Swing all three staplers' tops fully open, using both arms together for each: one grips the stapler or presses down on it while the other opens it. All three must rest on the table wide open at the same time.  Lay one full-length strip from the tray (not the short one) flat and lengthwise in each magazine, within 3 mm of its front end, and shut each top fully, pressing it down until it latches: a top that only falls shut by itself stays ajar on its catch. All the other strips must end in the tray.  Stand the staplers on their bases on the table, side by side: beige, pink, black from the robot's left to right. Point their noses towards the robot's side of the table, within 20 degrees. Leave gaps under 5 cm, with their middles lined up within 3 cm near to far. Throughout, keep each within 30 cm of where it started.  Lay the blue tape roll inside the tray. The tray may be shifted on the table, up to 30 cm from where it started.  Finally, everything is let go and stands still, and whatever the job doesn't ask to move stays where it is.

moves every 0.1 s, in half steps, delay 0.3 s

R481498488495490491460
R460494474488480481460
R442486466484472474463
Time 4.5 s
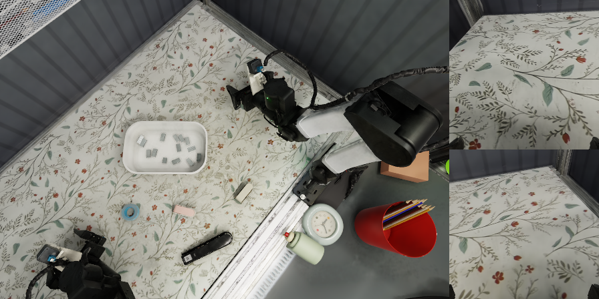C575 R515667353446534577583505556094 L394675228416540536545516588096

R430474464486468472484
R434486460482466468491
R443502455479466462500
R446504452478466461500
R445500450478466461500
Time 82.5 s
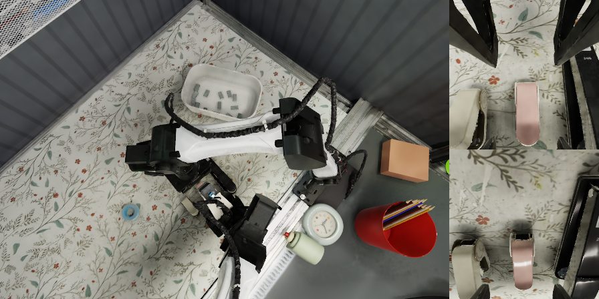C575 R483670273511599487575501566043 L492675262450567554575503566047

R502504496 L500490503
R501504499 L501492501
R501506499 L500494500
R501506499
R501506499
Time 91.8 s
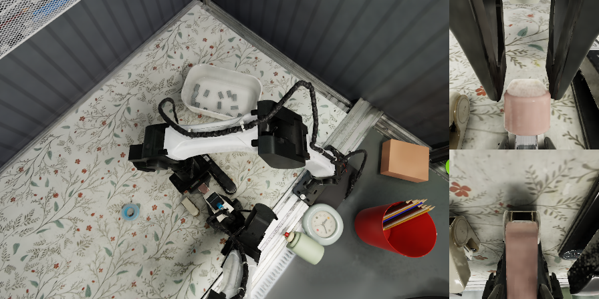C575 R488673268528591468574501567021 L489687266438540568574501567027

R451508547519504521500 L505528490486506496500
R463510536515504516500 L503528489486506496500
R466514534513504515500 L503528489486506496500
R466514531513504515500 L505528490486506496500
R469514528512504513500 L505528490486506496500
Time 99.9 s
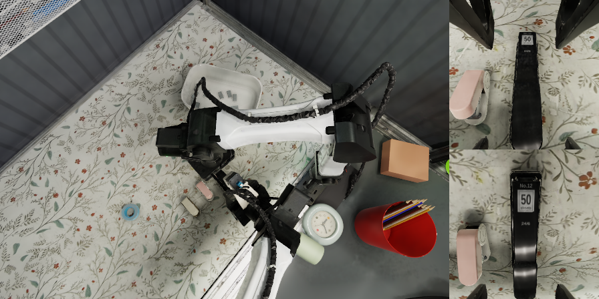C575 R496666282503600494575502566047 L508673269449565556574501567059

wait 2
L498512504507502507500
L495522510515502514500
R511514488490500492500 L489530512523502522500
R524528476484500485500 L488536514524502530500
R533540465476502479500 L489538515524502530500
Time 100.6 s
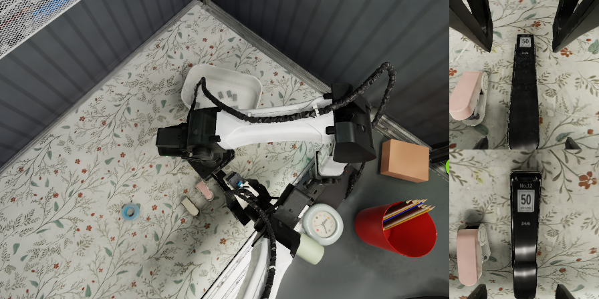C575 R496666282503600494575502566047 L508672270449564558574499567059

R538546458473502476500 L489540518524500530500
R530542462474502477500 L488550508513500523500
R523532469478502482500 L493558501505500517500
R514518477484502488500 L495566494498502513500
R509512483489502491500 L493574490494502511500
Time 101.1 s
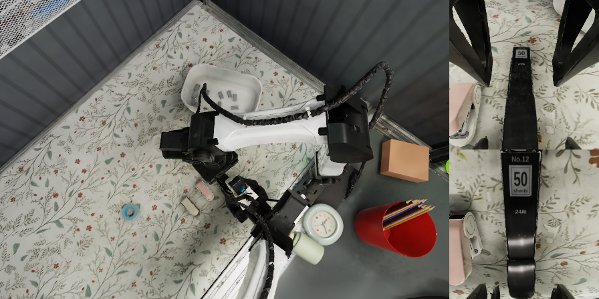C575 R500671279511598486575501566047 L506676272444549567575497566059

R509518486490502492500 L492576485491502511500
R512528486493500493500 L492574485491502511500
R512534486493500493500 L492558485492502510500
R508534485495500494500 L492544485492502510500
R504530486493502495500 L494534487494502508500
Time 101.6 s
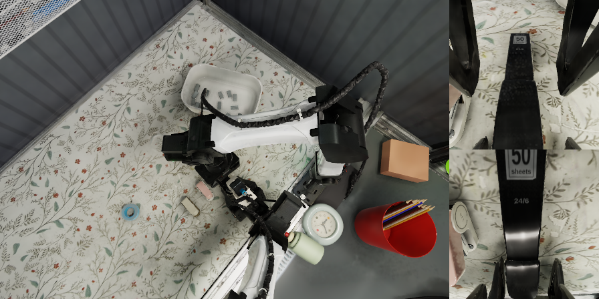C575 R503674276515597481575501566047 L506685273443546568576498565059

R502526487494502497500 L494530487494502508500
R502518487494502497500 L492532485492502510500
R501514489494502497500 L492532485491500508500
R501510489493502495500 L494528487491500508469
R502510487495502494500 L495528488491500505469
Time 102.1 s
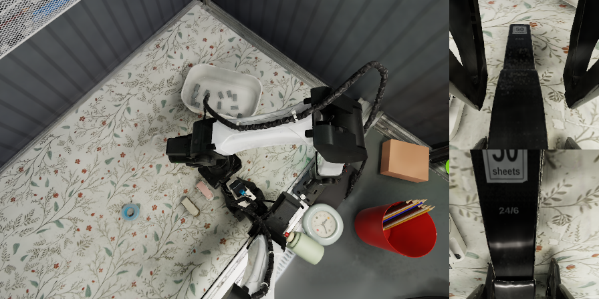C575 R504677276516597481576501566047 L506687273443546568576498565059

R503510489495502494500 L498526491491502502483
R503508492496502496500 L500524492490502498490
R502504493 L500524492490502498490
R500500494 L500524492490504498490
L500524492490504498490
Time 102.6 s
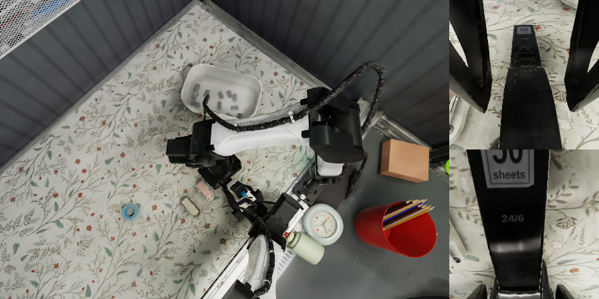C575 R504679275517596479576501565047 L505687272440543568575500566038

L500524492490502498490
L499534487485504498490
L499542484482506498490
L500548482479506497490
L498554480477506499490
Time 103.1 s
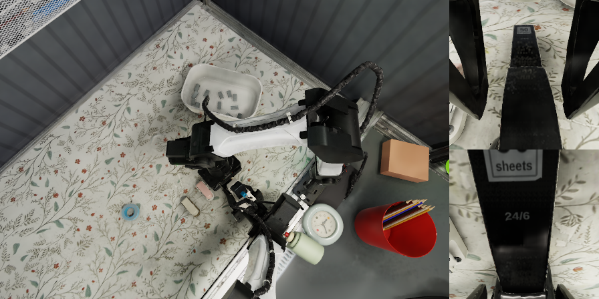C575 R504679274517596478576502565047 L505687272440542568576500566038

L500558479476508497490
L500564476473508497490
L497568473470508497490
L497570473469508498490
L497570473469508498490
L497570473469508498490
L497570473469508498490
L497570473469508498490
L497570473469508498490
L497570473469508498490
L497570473469508498490
L497570473469508498490
R501500501500500500495 L497570473469508498490
R501500501500500500495 L497570473469508498490
R501500501500500500495 L497570473469508498490
R501500501500498500495 L497570473469508498490
R501500501500498500495 L497570473469508498490
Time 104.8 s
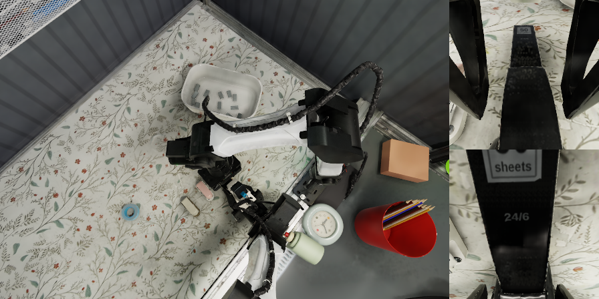C575 R504679274517596478576502565044 L505687272440542568575500566038

R501500501500500500495 L497570473469508498490
R501500501500500500495 L497570473469508498490
R500500500500500500495 L497570473469508498490
R501500501500500500495 L497570473469508498490
R501500501500500500495 L497570473469508498490
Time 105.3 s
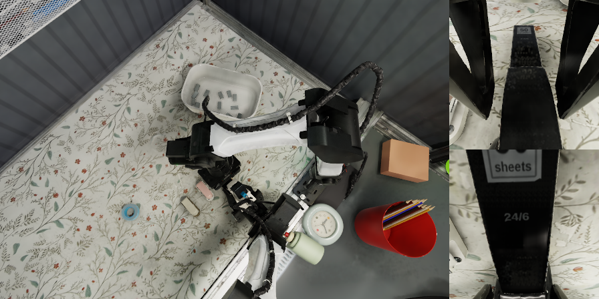C575 R504679274517596478576502565037 L505687272440542568575500566038

R500500500500500500495 L497570473469508498490
R500500500500500500495 L497570473469508498490
R500500500500500500495 L497570473468508497490
R500500500500500500495 L497570473469508498490
R500500500500500500495 L497570473469508498490
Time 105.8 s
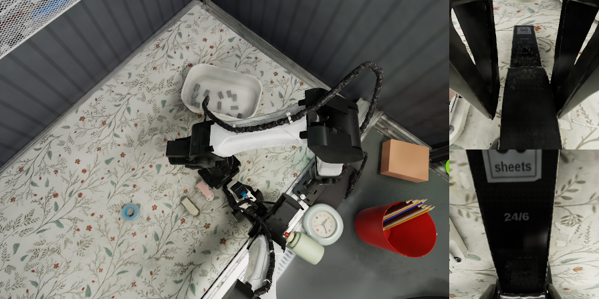C575 R504679274517596478576502565031 L505687272440542568575500566038

R499500499500500500495 L499570472469510498490
R499500499500500500495 L497570473468508497490
R499500499500500500495 L497570473468508497490
R499500499500500500507 L497570473468508497490
R499488501 L500570473468510497490
